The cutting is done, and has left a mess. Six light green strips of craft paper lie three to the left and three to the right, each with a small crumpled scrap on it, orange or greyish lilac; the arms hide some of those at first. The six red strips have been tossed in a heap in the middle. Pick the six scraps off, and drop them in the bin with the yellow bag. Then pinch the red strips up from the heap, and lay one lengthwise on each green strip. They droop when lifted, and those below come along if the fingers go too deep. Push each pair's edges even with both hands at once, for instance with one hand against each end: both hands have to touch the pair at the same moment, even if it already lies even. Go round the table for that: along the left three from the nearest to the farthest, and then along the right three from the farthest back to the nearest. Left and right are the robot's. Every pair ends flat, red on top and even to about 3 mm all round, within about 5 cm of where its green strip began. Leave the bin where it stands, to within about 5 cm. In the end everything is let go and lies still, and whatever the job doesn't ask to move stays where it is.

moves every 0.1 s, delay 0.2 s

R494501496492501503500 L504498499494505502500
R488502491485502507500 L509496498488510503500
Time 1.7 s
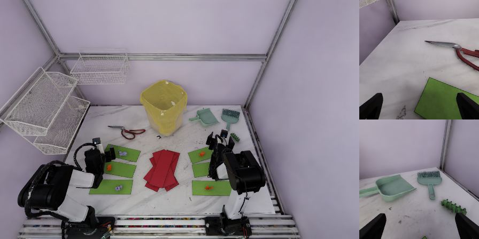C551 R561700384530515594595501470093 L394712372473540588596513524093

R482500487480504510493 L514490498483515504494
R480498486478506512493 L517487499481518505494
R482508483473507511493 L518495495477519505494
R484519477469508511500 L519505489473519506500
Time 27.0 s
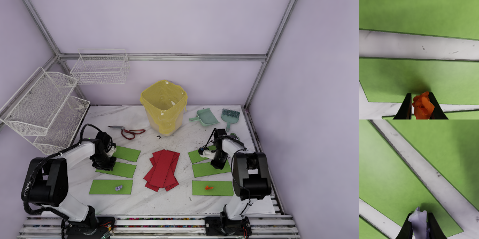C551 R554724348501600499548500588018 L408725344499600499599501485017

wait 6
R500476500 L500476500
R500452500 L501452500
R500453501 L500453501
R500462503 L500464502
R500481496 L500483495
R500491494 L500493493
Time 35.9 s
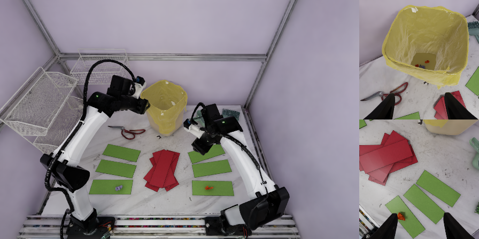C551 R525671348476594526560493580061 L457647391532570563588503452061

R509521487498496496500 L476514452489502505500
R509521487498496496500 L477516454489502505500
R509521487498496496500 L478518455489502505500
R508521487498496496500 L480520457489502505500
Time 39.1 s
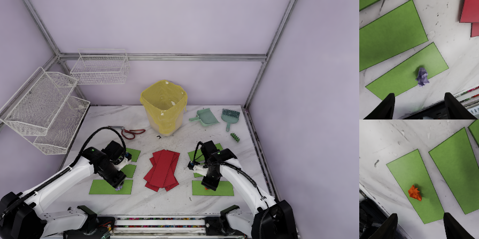C551 R539705320498600502542499591061 L428706322502600503582500442061

R505512490497498498500 L493510485496498503500
R504509492498498498500 L493508487496498502500
R503507493498499498500 L494506489497498502500
R503506494 L494505489497498502500
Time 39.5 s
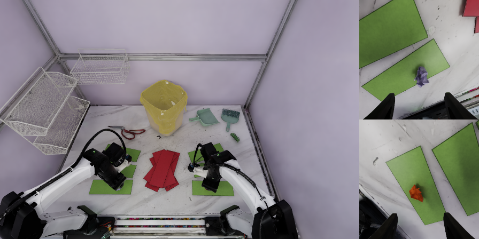C551 R539707319499600502541499591061 L428708321501600502582500442061

R503506494498499499500 L494505489497498502500
R504506494 L494505489496498502500
R503506494 L495503490497498501500
R502503497 L496502493497499501500
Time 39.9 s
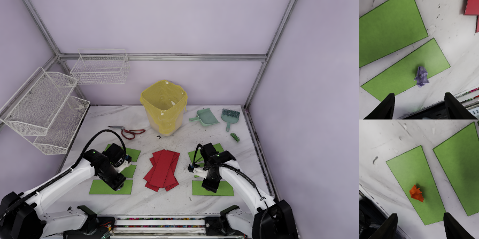C551 R539708318500600501540499592061 L427709320500600501582501443061

R501501499 L497501494
L498501497
L499501498
hold
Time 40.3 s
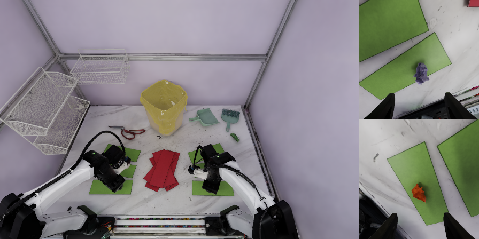C551 R540709317500600500540500592061 L426709318499600500582500443061

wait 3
R500505500500494500500 L501508499500497500500
R500510499500487500500 L501516498500495500500
R500514499499482500500 L501521498500494500500
R500515500500479500500 L504520502502495500500
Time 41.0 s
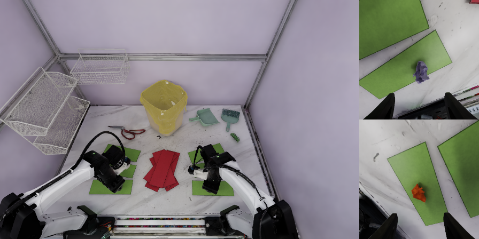C551 R540709317500600500537500593061 L426710317499600499583500444061

R499519502500482500500 L506517505503497499500
R499522501500486500500 L506514506503498499500
R499519501500491500500 L505509507502498499500
R499516503500495500500 L504510506
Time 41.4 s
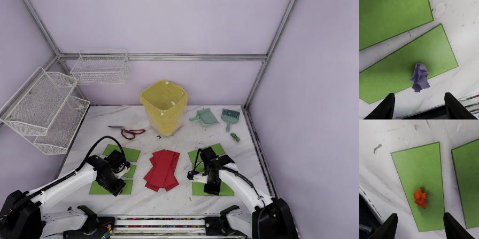C551 R540715316501600500519500598061 L425717315498600497586500449061

R498514504 L504512506
R499514503 L503513504
R499513501 L503512504
R499512501 L503510505
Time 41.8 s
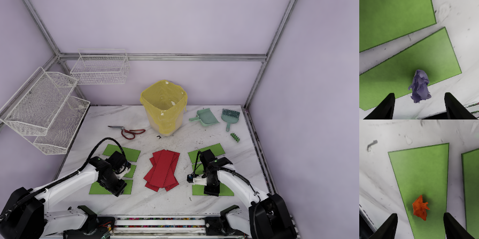C551 R540720317500600500515500599061 L426720316498600497586500450061

R499512501 L503510505
R500512500 L503510505
R500510500 L503509505
R500507500 L503506505
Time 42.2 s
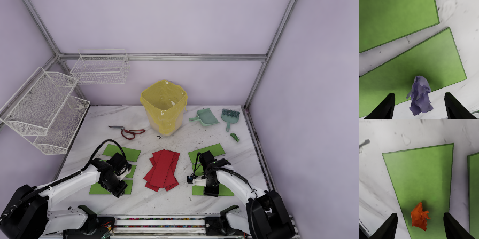C551 R540723317500600500515500599061 L426723316498600497586500450061

R500504500 L503503505
R500503500 L503502504
R500503499 L502502503
R501503498 L502502502
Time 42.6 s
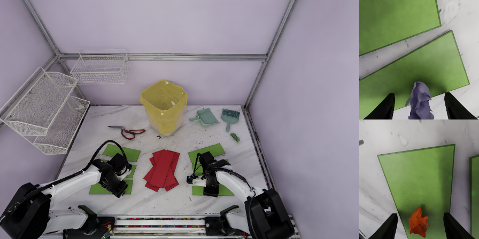C551 R540724317500600501515499599061 L426725316499600498586500450061

L502502502
L501501502
hold
hold
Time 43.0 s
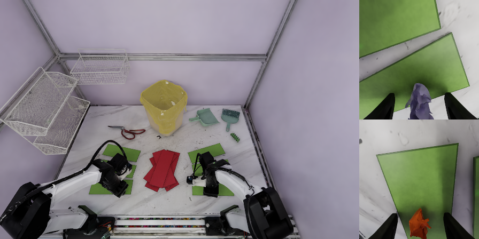C551 R540725317501600500514500599061 L426725317499600498586500450061

hold
hold
R500500500500500500460 L500500500501501500460
R500500500500500500460 L500500500500501500460
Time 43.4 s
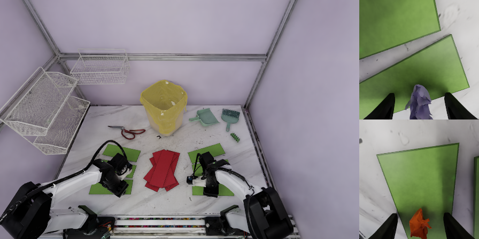C551 R540725317501600500514500599061 L426725317499600499586500450061

R500500500500500500460 L500500500500501500460
R500500500500500500476 L500500500500500500476
R500500500500500500485 L500500500500500500483
R500500500500500500487 L500500500500500500483
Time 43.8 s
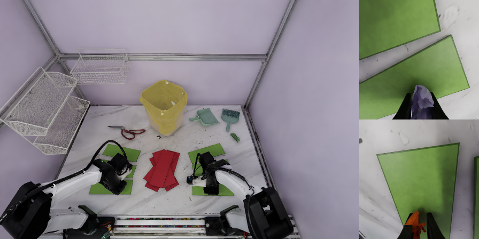C551 R540725317501600500514500599014 L426725317499600499586501450018

R500500500500500500486 L500500500500500500482
R500500500500500500486
R500500500500500500486
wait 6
R500476500 L500476500
R500452500 L500452500
R499453501 L501453501
